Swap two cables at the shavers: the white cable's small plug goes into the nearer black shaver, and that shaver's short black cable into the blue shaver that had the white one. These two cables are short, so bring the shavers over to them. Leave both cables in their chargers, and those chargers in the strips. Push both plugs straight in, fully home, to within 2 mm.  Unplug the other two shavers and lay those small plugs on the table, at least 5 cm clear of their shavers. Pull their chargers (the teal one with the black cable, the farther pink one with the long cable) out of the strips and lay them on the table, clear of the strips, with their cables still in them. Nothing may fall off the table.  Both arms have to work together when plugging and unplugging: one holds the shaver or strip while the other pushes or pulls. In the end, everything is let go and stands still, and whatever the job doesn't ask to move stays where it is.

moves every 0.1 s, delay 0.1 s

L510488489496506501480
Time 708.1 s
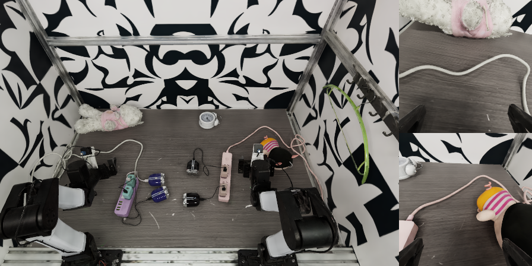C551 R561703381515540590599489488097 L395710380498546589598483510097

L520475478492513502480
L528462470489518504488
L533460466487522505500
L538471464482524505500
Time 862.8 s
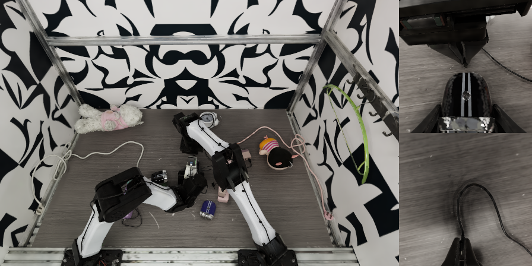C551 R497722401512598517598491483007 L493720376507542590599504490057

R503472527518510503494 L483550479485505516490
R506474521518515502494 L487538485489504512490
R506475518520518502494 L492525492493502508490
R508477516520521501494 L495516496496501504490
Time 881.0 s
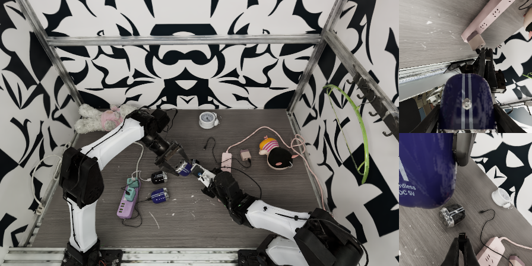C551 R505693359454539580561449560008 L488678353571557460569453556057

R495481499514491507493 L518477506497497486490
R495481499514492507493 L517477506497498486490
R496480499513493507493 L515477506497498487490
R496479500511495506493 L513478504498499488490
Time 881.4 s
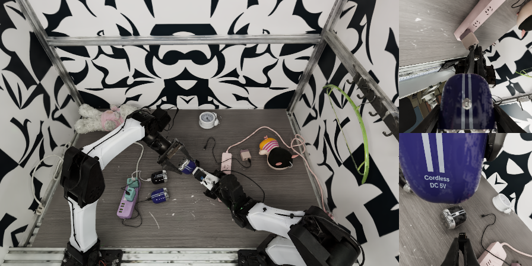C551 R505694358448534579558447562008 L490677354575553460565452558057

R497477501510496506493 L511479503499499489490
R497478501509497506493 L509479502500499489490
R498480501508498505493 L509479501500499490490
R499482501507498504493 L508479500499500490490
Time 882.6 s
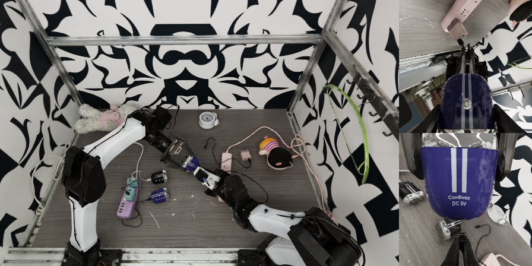C551 R504688358444524579559445559008 L493673355580545459560448561057

R500502500 L499496499
R500502500 L499497500
R500502500 L499497499
hold
hold
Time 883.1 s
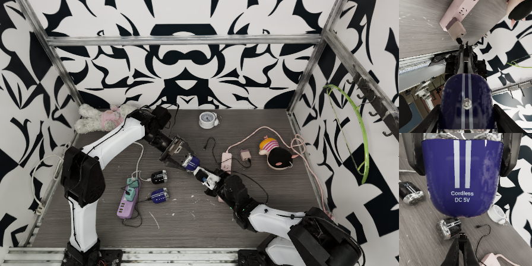C551 R504688358444524579559445559008 L493672355580545460560447560057

hold
L500502500
L500502500
L500502501
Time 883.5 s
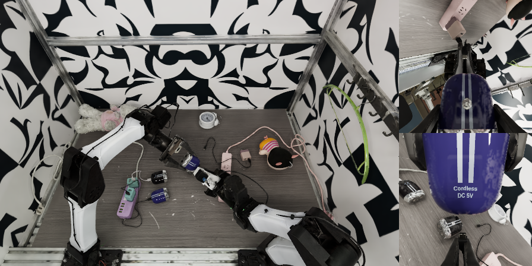C551 R504689358444525579559445560008 L493672355580545460560447560057

L500502501
L500502501
L500502501
R499496501 L500502501
R497494501 L500502501
R496492501 L500502501
R496489501500501501493 L500503501
R496488500 L500503500
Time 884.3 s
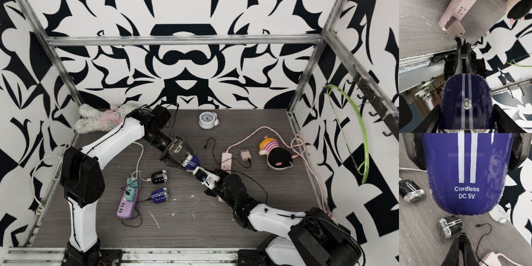C551 R503688359444526579558445560008 L493672355580545460560446560057

R496489499 L500503500
R497492500 L500503500
R498496500 L499503500
R499496500 L499503500
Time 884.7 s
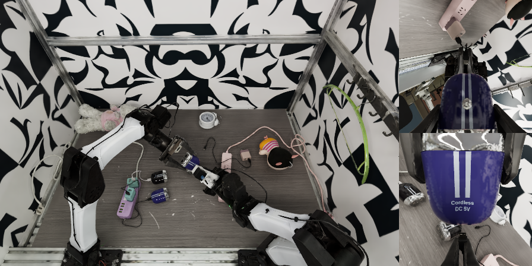C551 R503686358444527579558445560008 L493672355580545460560446560057

R499495500 L500502500
R498495500 L500502500
R498494500 L500502500
R498494500 L500502500
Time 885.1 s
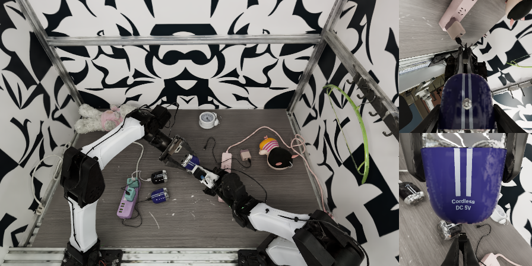C551 R502687358444527579558445560008 L493672355580545460560447560057

R499495500 L500502500
R500497500
hold
hold
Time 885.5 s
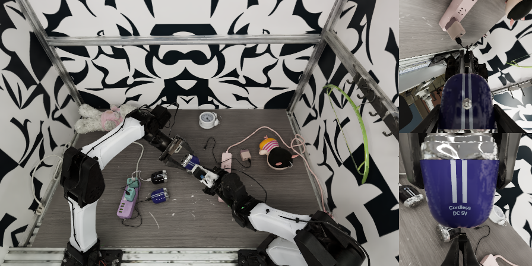C551 R502685358444526579559446559008 L493672355580545460560447560057

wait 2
R500501500500501499493
hold
R499499500
R498498500
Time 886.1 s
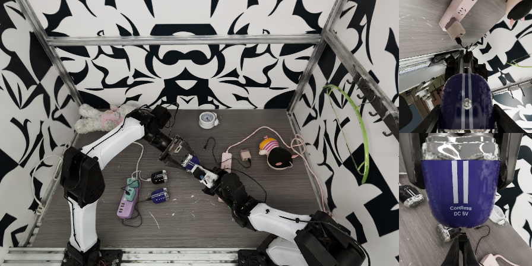C551 R502685358445526579559445559008 L493672355580545460560447560057

R497497500
R497497500
R498497500
R498497500
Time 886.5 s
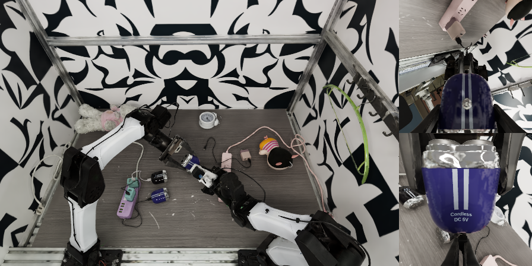C551 R501684358445526580559445559008 L493672355580545460560447560057

R498496499
R497496499
R497495499
R496495499
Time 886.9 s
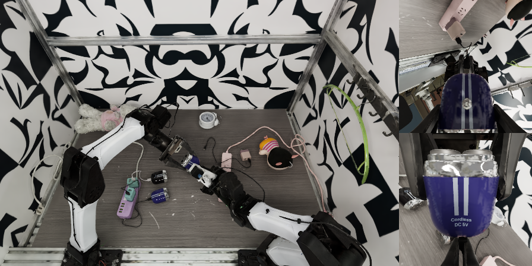C551 R500683358445527579559445559008 L493672355580545460560447560057

R497495500
R498496500
R498496500
R498496500
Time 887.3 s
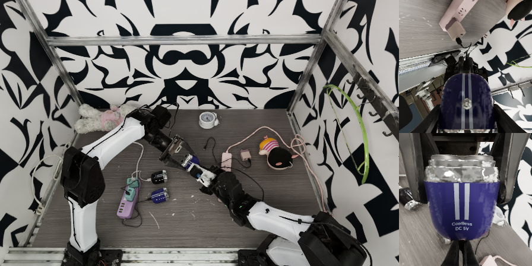C551 R500683358446527580559445559008 L493672355580545460560447560057

R498496500
R498496500
R498496500
R498496500
R498496500
R499496500
R499496500
R499496500
R499496500
R495487500503498503493 L500504500501500501490
R491478500506497506493 L501508501501500502490
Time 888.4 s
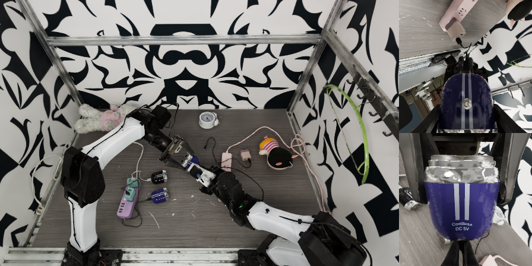C551 R500683358446528580559445559008 L493672355580545460560447560057

R486465499509495509493 L501513501501500504490
R482451499513493513493 L501517502502500505490
R479440498516492516493 L502521503502500506490
R477429497519490519493 L502525504503501507490
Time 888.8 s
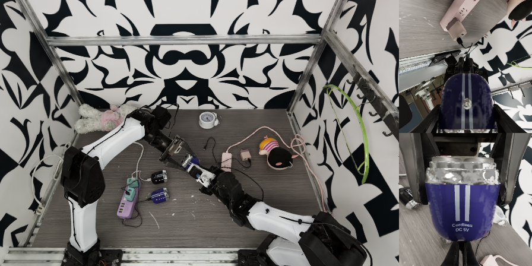C551 R500684358446528579559445560008 L493673355580545460560447560057

R476425496520490520493 L502525504503501508490
R475422496521489521493 L502526504503501508490
R476422496521490521493 L502526504503501508490
R478425496520490520493 L502525504503500508490
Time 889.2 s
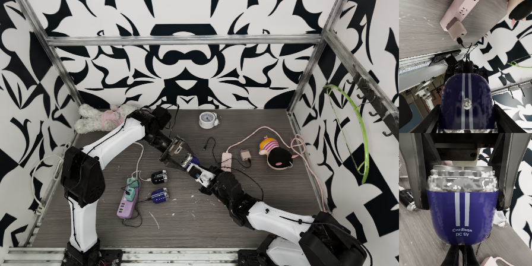C551 R499683358445527579559445560008 L493673355580544460560447560057

R478425496522489521493 L502525504502500508490
R479425496524487522493 L502525504503500508490
R479425496525488519493 L502525504503500508490
R479425496525488516493 L501526504502500508490
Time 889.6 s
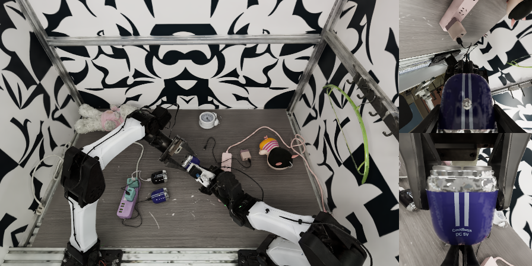C551 R499683358445527579559446560008 L493673355580544460559446560057

R477426495521491515493 L501526503502500509490
R476426496517493515493 L501526503502500509490
R476426496514494518493 L501526503502500509490
R476427496513494522493 L501526503502500509490
